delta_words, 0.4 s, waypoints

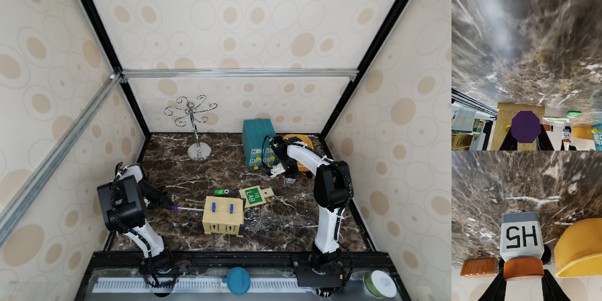R 340 786 512, 46 88 5, 0 -6 100, 36. L -248 813 356, 57 81 -13, 9 10 99, 18. Camera 883, 0 76 65, 100 -1 0

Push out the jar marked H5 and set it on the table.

R right 7 down 20 near 10 tipnear 4 tipright 2 close 6 L tipaway 0 close 18
